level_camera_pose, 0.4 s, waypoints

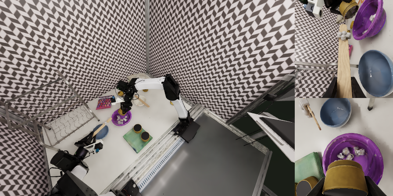R -187 634 409, -42 82 -40, -38 24 89, 62. L -347 628 220, 16 18 97, 30 93 -22, 19. Camera 765, 0 77 64, 100 0 0
R453658352458582460462524589062 L413657305516518597530593478019

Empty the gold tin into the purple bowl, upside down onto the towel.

R453663352484599496509506599022 L413657305516518597530593478000
